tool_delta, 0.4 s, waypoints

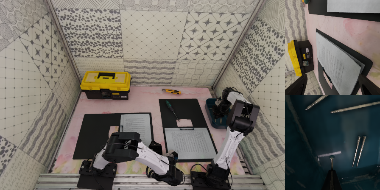R 551 858 566, 1 100 1, 97 -1 -25, 2. L 86 818 313, -8 55 83, 10 84 -54, 88. Camera 902, 2 75 67, 100 -3 0

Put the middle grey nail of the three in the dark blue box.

R502497505500504500498 L500499499499500500499
